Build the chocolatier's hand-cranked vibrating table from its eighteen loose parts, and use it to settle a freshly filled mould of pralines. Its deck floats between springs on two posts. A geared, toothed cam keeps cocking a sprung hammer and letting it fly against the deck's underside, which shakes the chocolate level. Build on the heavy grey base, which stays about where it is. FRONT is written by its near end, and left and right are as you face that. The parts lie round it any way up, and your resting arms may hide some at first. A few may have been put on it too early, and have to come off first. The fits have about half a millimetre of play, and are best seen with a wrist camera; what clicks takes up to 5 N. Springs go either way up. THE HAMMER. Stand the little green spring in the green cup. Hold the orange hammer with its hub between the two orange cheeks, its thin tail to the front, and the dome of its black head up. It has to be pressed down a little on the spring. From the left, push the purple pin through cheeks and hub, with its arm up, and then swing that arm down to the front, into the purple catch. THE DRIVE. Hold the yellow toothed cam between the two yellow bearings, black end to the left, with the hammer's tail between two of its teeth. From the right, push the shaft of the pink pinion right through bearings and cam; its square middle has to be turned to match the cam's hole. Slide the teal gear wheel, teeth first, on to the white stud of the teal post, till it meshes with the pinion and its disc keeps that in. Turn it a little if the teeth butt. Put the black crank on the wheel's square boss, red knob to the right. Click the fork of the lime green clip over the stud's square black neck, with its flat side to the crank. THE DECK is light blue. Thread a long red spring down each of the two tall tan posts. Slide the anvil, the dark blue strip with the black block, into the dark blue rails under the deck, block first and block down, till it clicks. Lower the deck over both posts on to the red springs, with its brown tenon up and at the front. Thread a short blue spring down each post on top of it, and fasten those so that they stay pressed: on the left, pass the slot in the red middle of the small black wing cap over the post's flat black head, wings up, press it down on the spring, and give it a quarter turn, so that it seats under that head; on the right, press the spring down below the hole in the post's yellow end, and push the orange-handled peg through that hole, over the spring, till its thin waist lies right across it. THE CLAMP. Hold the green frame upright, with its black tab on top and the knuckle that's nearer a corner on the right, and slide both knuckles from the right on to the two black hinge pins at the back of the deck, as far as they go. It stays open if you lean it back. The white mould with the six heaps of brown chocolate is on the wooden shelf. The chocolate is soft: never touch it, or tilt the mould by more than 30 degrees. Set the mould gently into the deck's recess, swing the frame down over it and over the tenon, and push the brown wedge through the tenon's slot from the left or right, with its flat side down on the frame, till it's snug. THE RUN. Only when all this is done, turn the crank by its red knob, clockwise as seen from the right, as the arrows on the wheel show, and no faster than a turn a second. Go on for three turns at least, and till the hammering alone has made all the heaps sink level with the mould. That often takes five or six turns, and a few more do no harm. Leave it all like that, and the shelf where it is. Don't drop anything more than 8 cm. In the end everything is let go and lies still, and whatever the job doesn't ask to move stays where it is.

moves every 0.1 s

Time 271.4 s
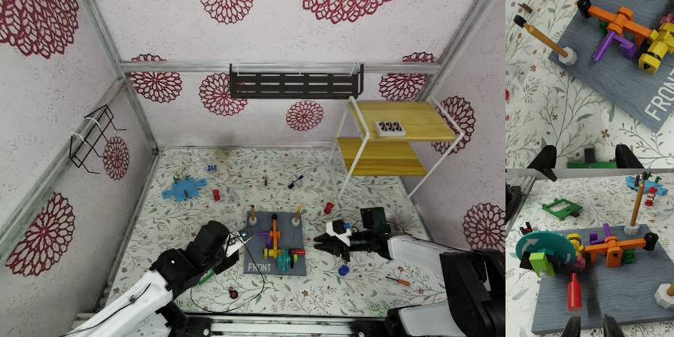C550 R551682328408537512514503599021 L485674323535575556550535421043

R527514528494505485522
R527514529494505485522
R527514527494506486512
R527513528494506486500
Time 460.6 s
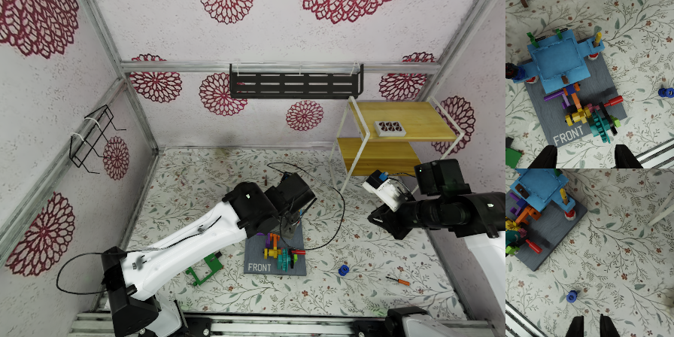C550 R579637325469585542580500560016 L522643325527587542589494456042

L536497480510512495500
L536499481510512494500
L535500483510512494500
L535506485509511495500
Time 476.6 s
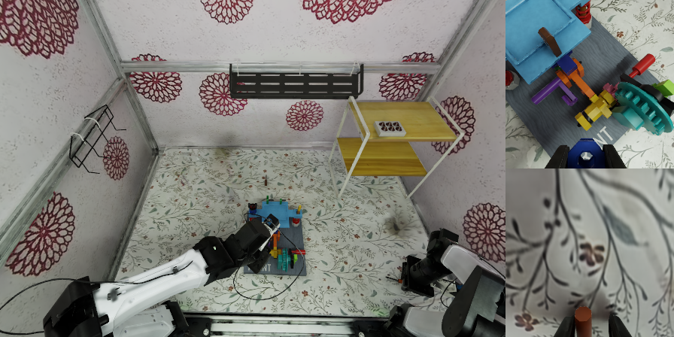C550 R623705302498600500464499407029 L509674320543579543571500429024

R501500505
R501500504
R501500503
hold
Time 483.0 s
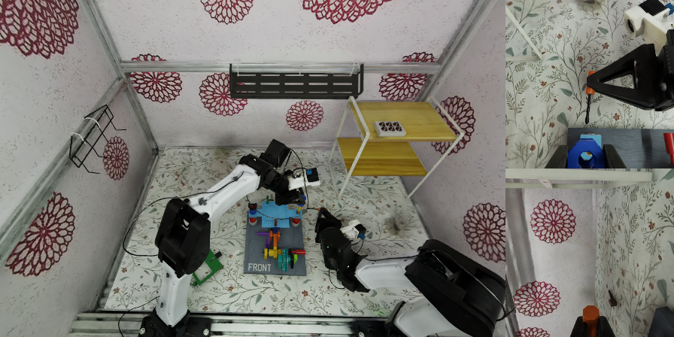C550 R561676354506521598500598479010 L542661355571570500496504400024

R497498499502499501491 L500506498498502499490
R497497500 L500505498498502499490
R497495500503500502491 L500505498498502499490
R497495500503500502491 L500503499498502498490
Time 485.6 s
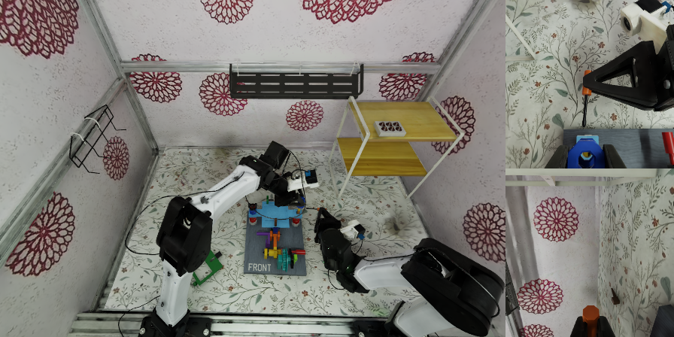C550 R560675354505519598499598481010 L542663354572569497494501400024

L499513501
L499513501
L499513501
L500512501
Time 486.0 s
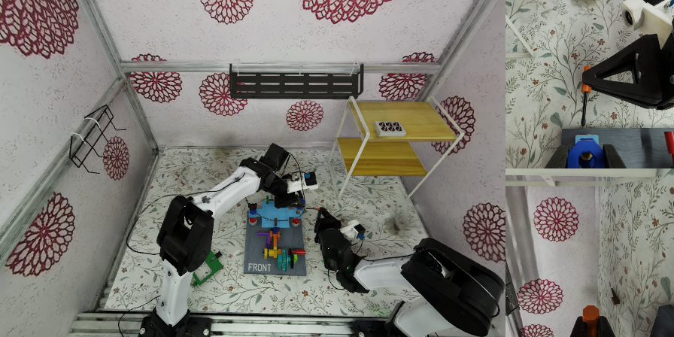C550 R560675354505519598499598481010 L542666354572569496494501400024

L500512501
L500512501
L500513501
L500512501
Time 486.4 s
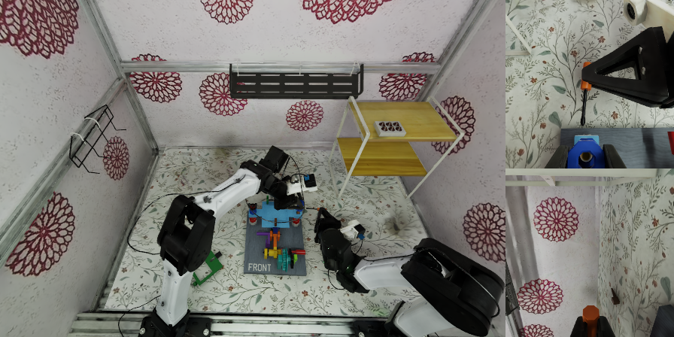C550 R560675354505519598499598481010 L542668354572569496494501400024

L500513501
L500513501
L500512501
L500512501
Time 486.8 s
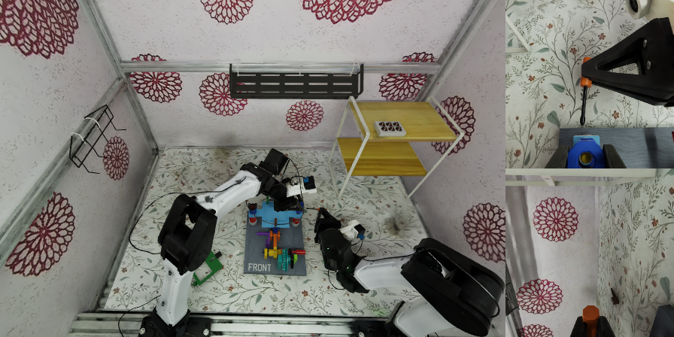C550 R560675354505520598499598480010 L542671354572569496494501400024

L500513501
L499512501
L500513501
L500513501
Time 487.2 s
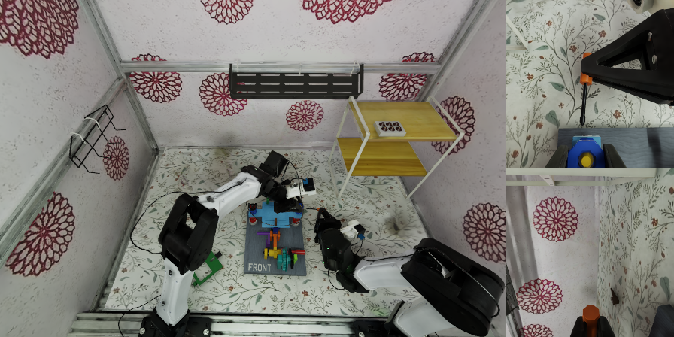C550 R560675354505520598499598480010 L542673354572569496494501400024

L499512501
L500513500
L500512501
L499512500
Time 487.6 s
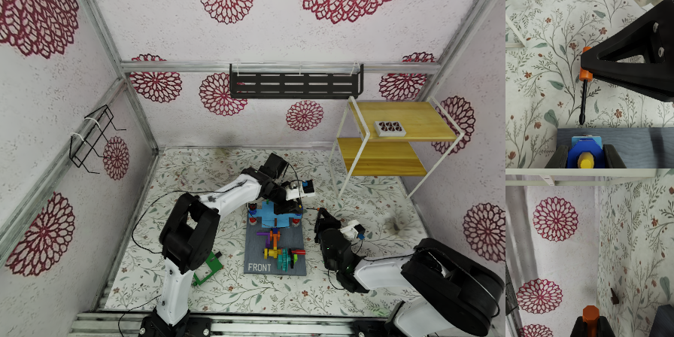C550 R560675354505520598499598480010 L542675354572569496494501400024

L499513500
L499514500
L499513500
L499511500
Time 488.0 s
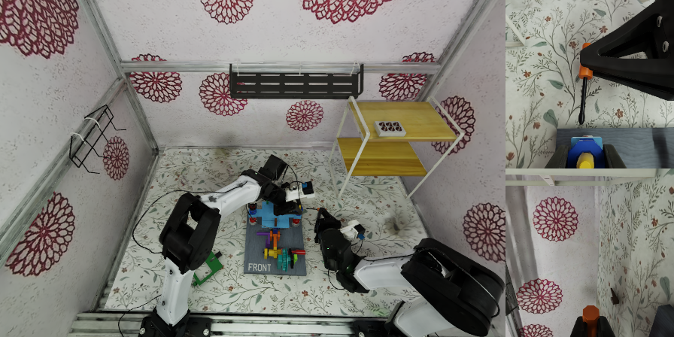C550 R560675354505520598499598480010 L542677354572569497494501400024

L499510500
L499510500
L499510500
L499510500
L499508500
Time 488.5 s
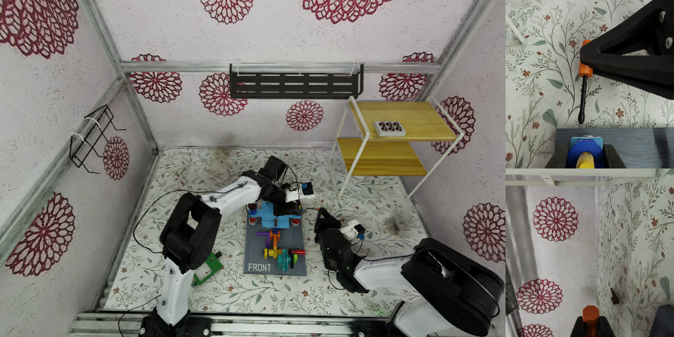C550 R560675354505520598499598480010 L542678354572569497494501400024

L499506500
L499504500
L499504500
L499503500
L499503501
L499502501
L499502501
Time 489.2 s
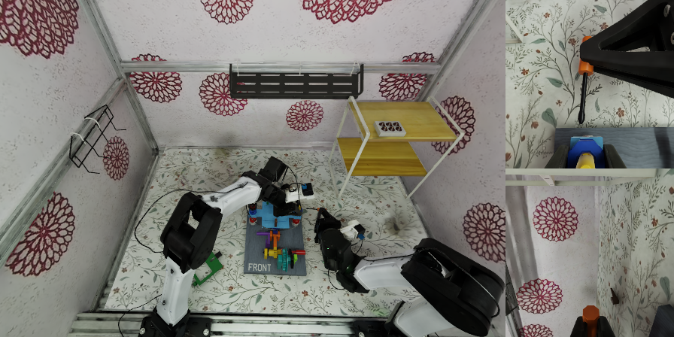C550 R560675354505520598499598480010 L542679354572569497494501400024

L499501501
hold
hold
R497499500500498501491
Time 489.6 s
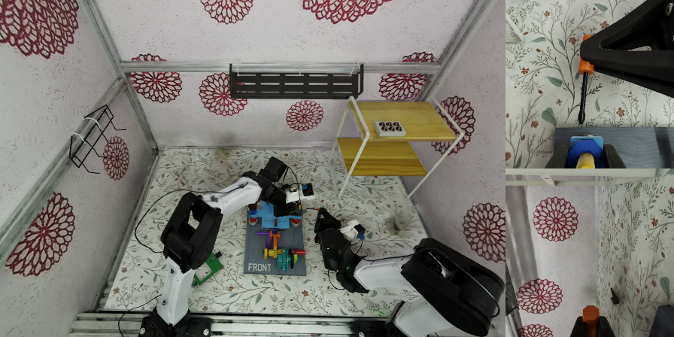C550 R560675354504520598499598480010 L542679354572570497495501400024

R494498501501496502491
R492498501501495501491
R491498501501494501491
R493499501501495500491
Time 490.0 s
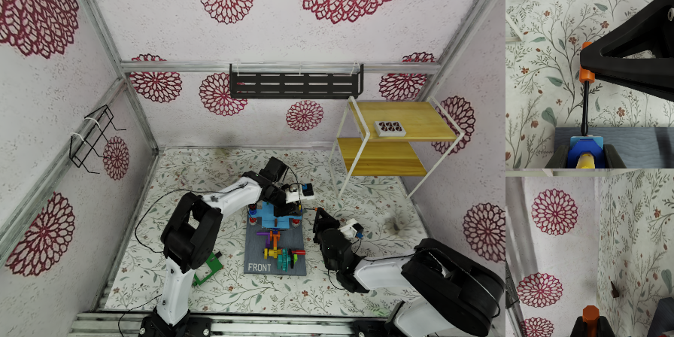C550 R558675354500520598499598480010 L542679354572570497495501400024

R495500501500496500491
R497500501
hold
hold
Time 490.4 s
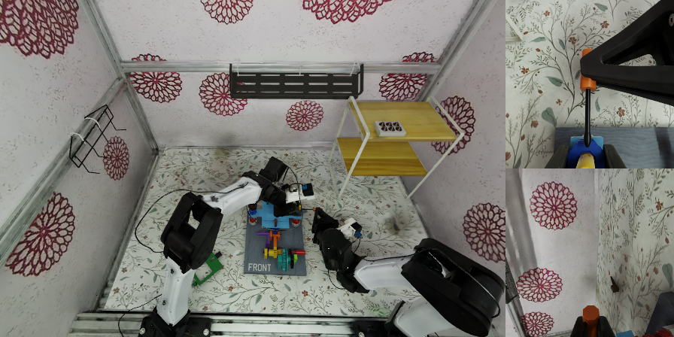C550 R557675354497520598499598480010 L542679354572570497495501400024

hold
hold
hold
hold
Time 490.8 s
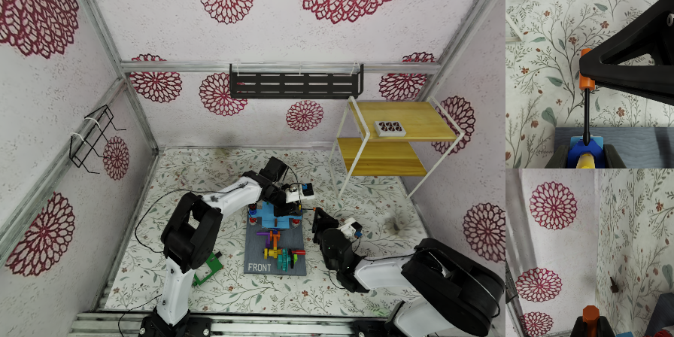C550 R557675354497520598500598480010 L542679354572570497495501400024

hold
R499500500
R497500499
R497501499
R497501499
R498501500
R497501500
R497501500
R496501500
R496501500
R495501500500500501491
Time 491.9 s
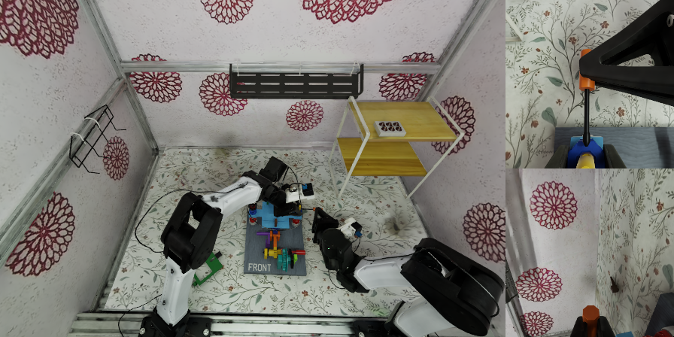C550 R557675354497520598500598480010 L542679354572570497495501400024

R495500500
R495500500
R493500500
R491500500500501500491
R490499501
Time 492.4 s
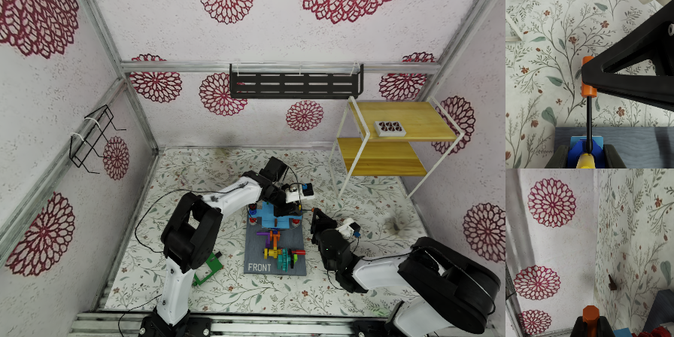C550 R555676354497520598501598480010 L542679354571570497495501400024

R490498501
R489498501
R486499501
R483499501
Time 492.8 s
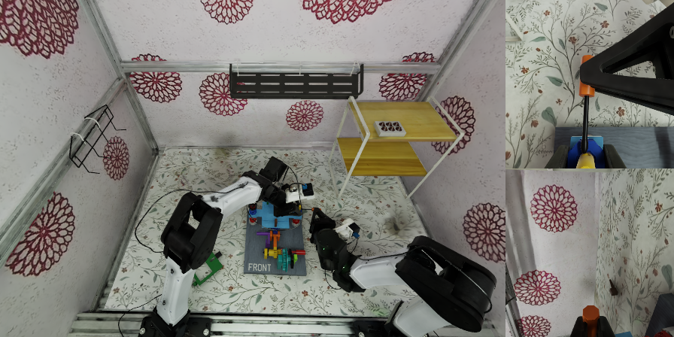C550 R556676354501520598501598480010 L542679354571570497495501400024

R481499501499497502491
R479499500499496503491
R477499498499495503491
R477500497499494503491
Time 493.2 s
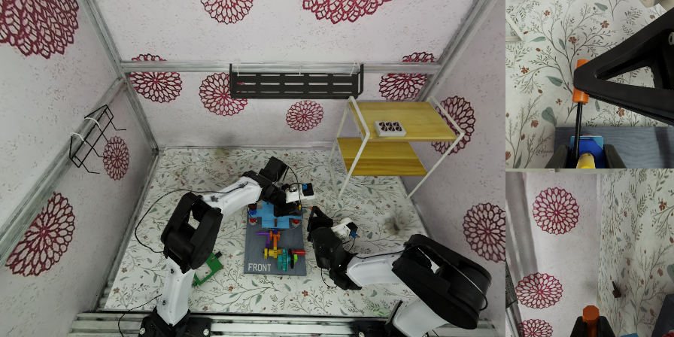C550 R554675355503519598500598481010 L542679354571570497495501400024

R479500497499494503491
R480501497499493502491
R482502496499493502491
R483502496498493502491
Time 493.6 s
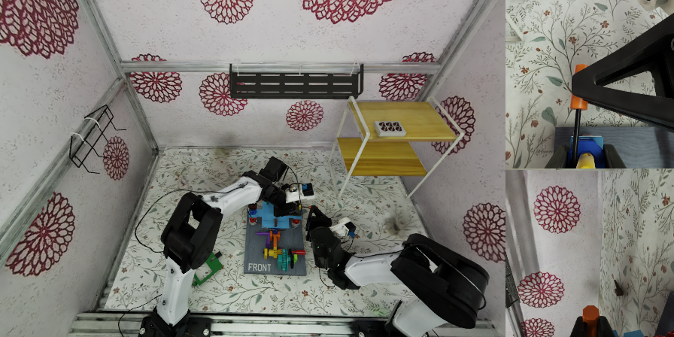C550 R553674355503518598499598482010 L542679354571570497495501400024

R484502496498493502491
R484503496498493501491
R485503496499494501491
R500500500500500500491
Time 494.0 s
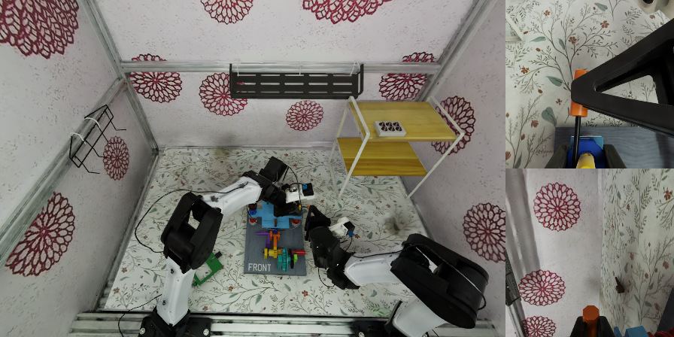C550 R552674355502518598498598482010 L542679354571570497495501400024

R500500500
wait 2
R504501499499499500491
R508502498
R511502498499498500491
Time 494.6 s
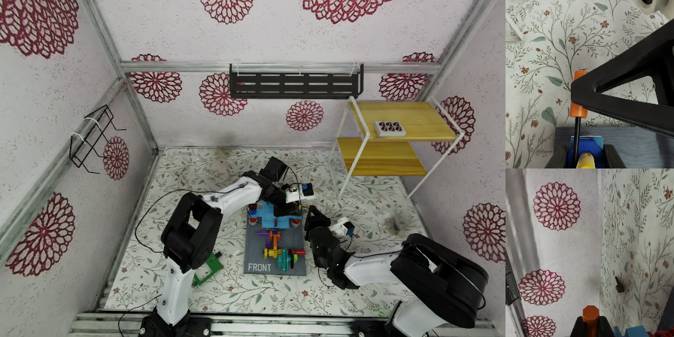C550 R552674355501518598498598482010 L542679354571570497495501400024

R512502497
R515503496499498500491
R517503495499498499491
R519504494
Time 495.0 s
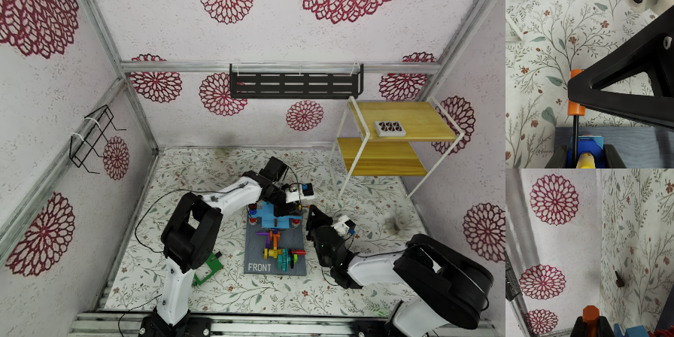C550 R552674356495519598496598481010 L542679354571570497495501400024

R521504492499500498491
R520504492499502497491
R520504492499503497491
R520504493499505496491
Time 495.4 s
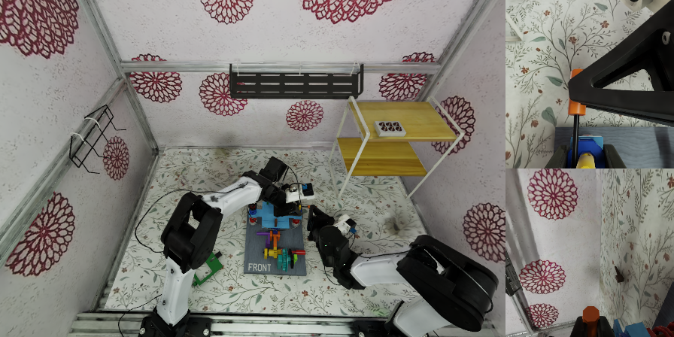C550 R552674356491519598496598480010 L542679354571570497495501400024

R520504493499505496491
R520504493499505496491
R520504493499505496491
R520504493499505496491
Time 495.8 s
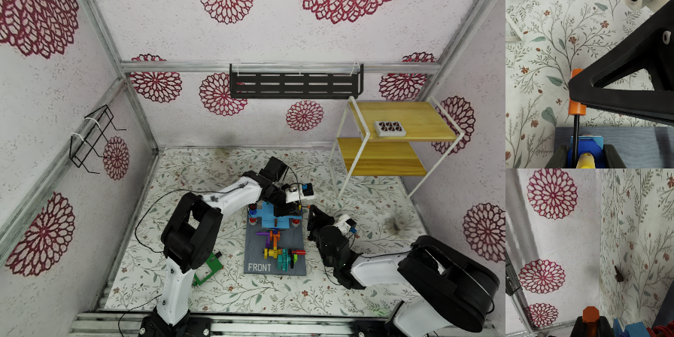C550 R552674356491520598496598480010 L542679354571570497495501400024

R520505493500505496491
R519504493500502497491
R518504492500498498491
R517504492500498498491
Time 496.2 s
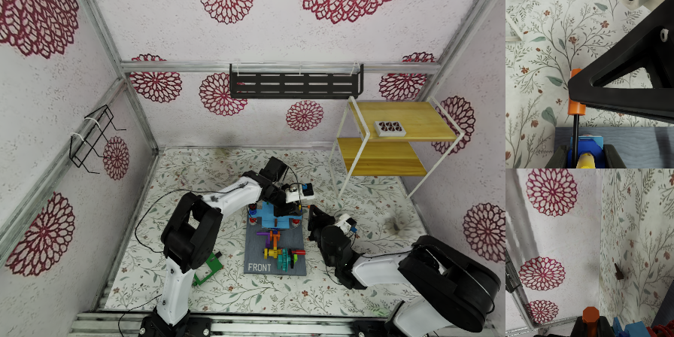C550 R552674356487519597496598480010 L542679354571570497495501400024

R517504492500500497491
R518504492500502496491
R518505493499503496491
R518505492499504497491
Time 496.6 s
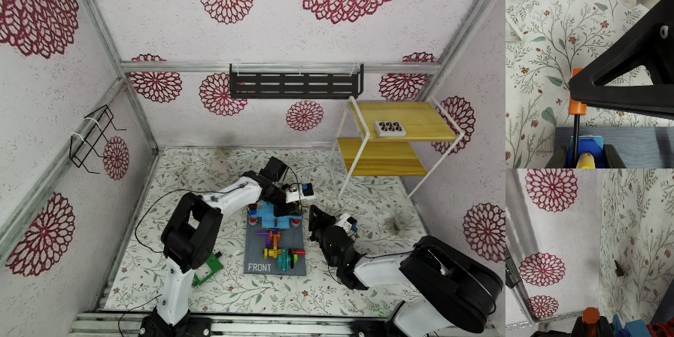C550 R552674356485519597497598480010 L542679354571570497495501400024

R518505493499504497491
R518505493499504497491
R518505493499504497491
R515505492499503497491
R511505492499503497491
R509505492499502497491
R506505492499501497491
R503505492
R502505492
R499505493499499498491
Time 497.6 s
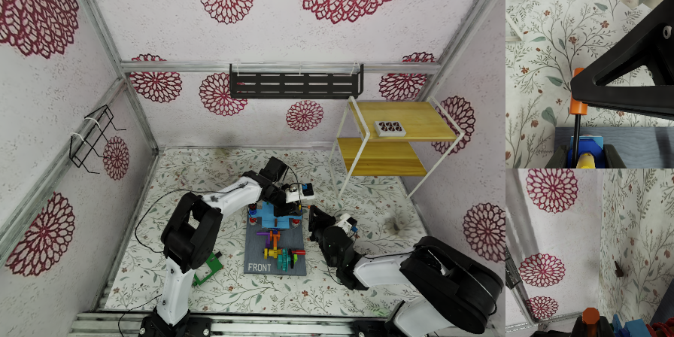C550 R552674355486519597497598480010 L542679354571570497495501400024

R497505493
R496505493
R493505493499497498491
R490505494499496499491
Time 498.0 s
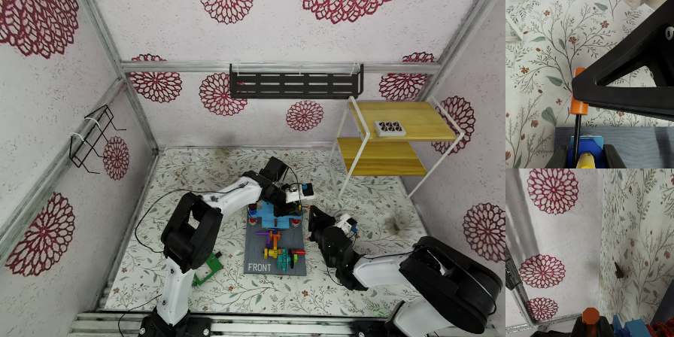C550 R552674355487519597497598481010 L542679354571570497495501400024

R500500500500500500491
hold
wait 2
R504501500
R507502500500497500491
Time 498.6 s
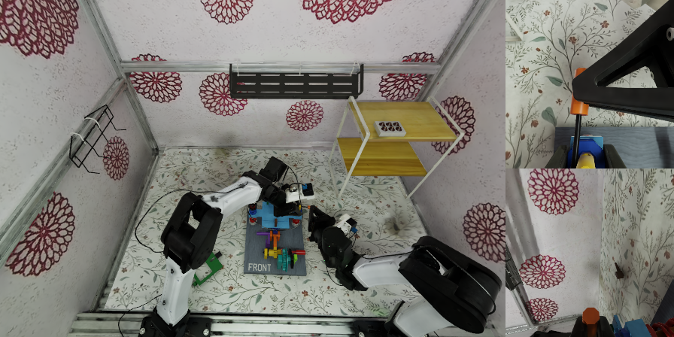C550 R552674355487519597497598481010 L542679354571570497495501400024

R510503500499496500491
R511503499
R513503498500498498491
R516504497500498498491
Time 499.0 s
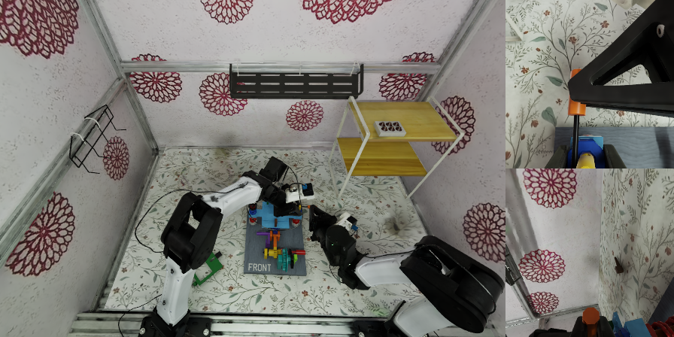C550 R552674356481519596496598480010 L542679354571570497495501400024

R518504497
R519505496500499497491
R519505495500501497491
R518505494500502497491
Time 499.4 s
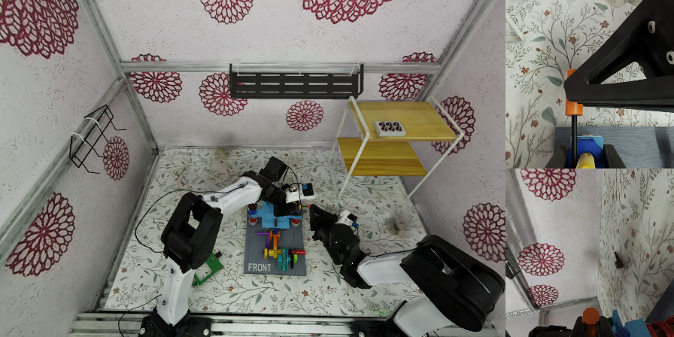C550 R552674356476519595497598480010 L542679354571570497495501400024

R518505493500504497491
R518505493500505497491
R519505494500505497491
R520505494500505497491
R520505494500505497491
R520505494500505497491
R519505493500505497491
R518504493500504498491
R518505493500504498491
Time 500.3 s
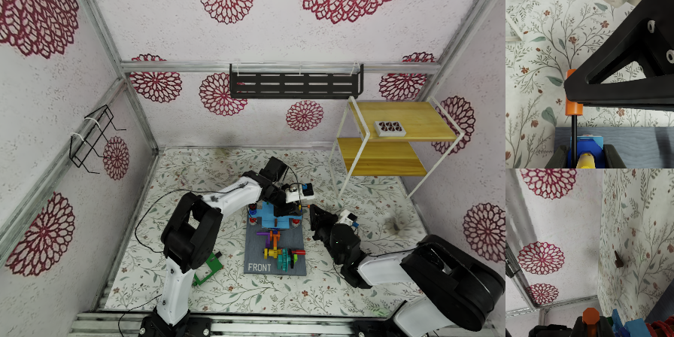C550 R552674356475519595497598480010 L542679354571570497495501400024

R519505493500504498491
R519505493500505498491
R519505493500505497491
R519505494500505497491
R519505494500505497491
R519505494500505497491
R519505494500505497491
R516505493499505497491
R513505493499505497491
R512505493499505497491
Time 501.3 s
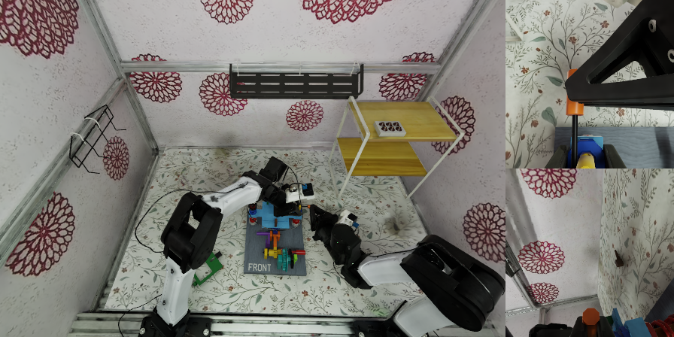C550 R552674356475519595497598480010 L542679354571570497495501400024

R509505493499505497491
R506505493499504498491
R505505494499503498491
R503505494499503498491
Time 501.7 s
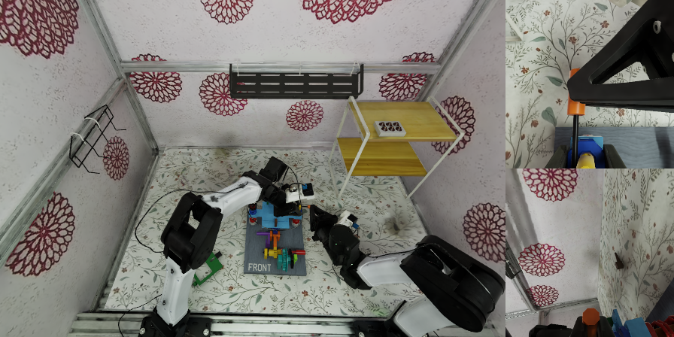C550 R552674356477519596498598480010 L542679354571570497495501400024

R500505494
R499505495
R500500500500500500491
R500500500500500500491
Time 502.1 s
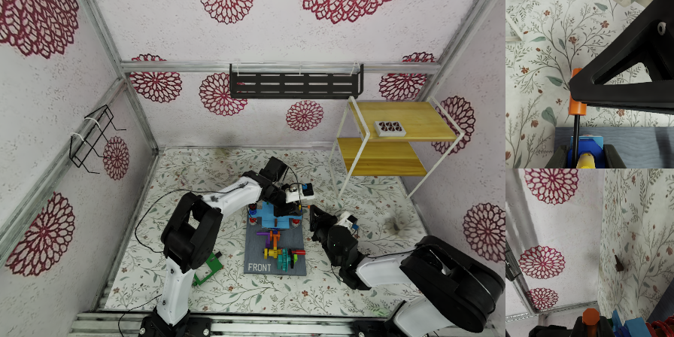C550 R552674356479518596498598481010 L542679354571570497495501400024

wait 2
R504501499
R508502499
R510502498499499500491
R511502498
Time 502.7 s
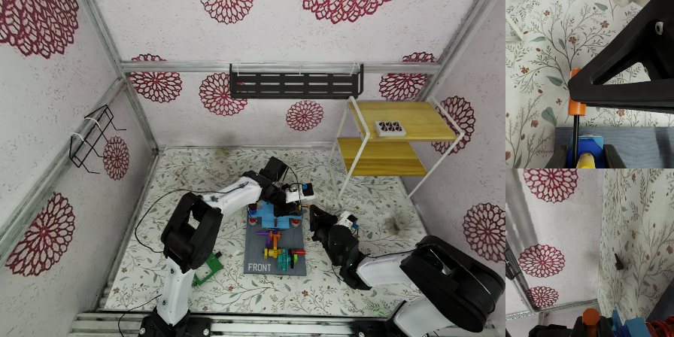C550 R552674356477519596498598480010 L542679354571570497495501400024

R514503497499499500491
R517504496
R519504494
R519505492500501499491
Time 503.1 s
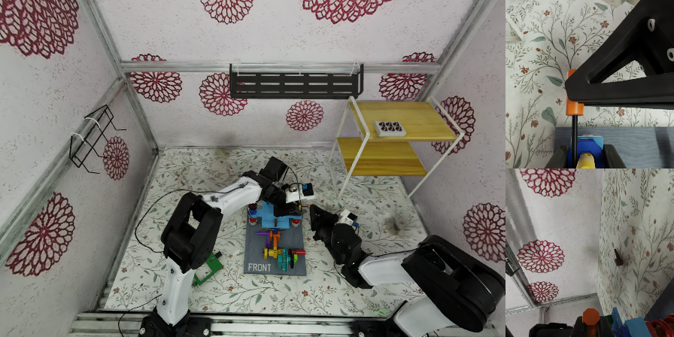C550 R552674356473519594497598479010 L542679354571570497495501400024

R519505492
R518504493500503498491
R518505493500504497491
R518505493500504497491
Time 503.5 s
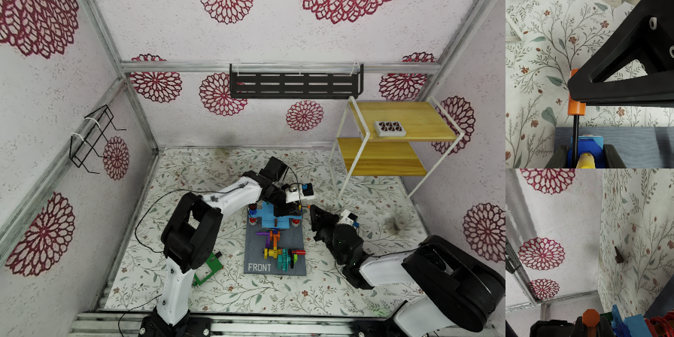C550 R552674356471518594497598480010 L542679354571570497495501400024

R518505493500504497491
R518505493500504497491
R518505493500504497491
R518505493500504497491
R518505493500502498491
R518504493500499498491
R518504493
R517504492
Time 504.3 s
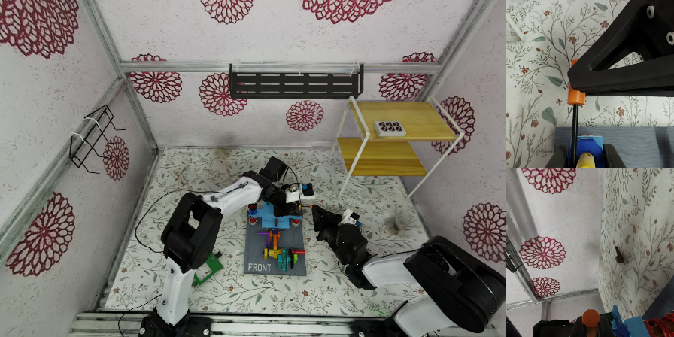C550 R554674355470518593497598480010 L542679354571570497495501400024

R513505493
R508500498
R508499500
R508499500
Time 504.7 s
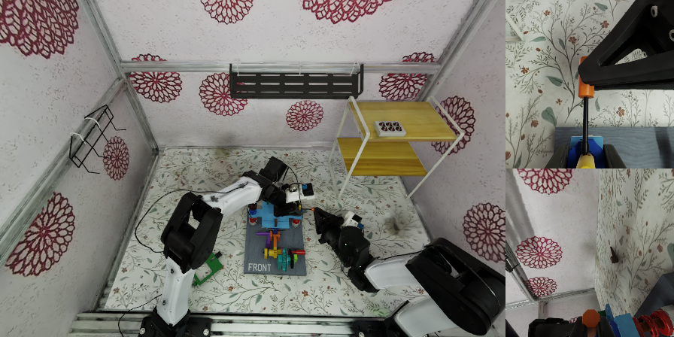C550 R555675354469520593498598479010 L542679354571570497495501400024

R507499500
R506499500
R505499501
R504499501
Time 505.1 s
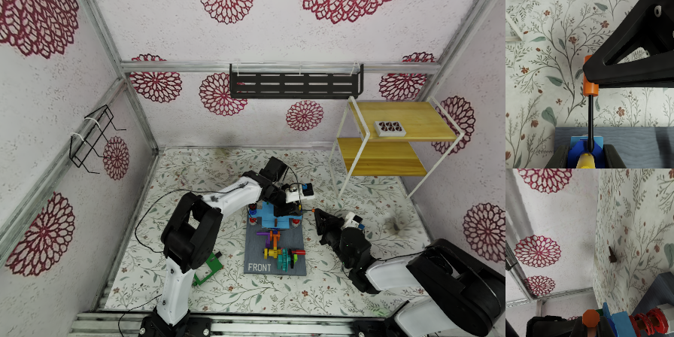C550 R556676353469520593500598479010 L542679354571570497495501400024

R503497502
R502497502
R502498501
R502498501
R502498501
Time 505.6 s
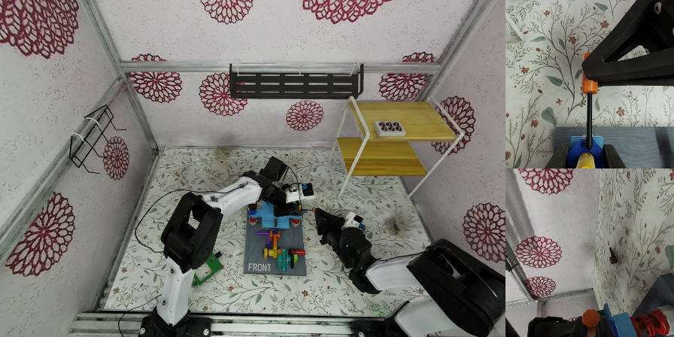C550 R556675353469519593499598479010 L542679354571570497495501400024

R501499501
hold
hold
hold
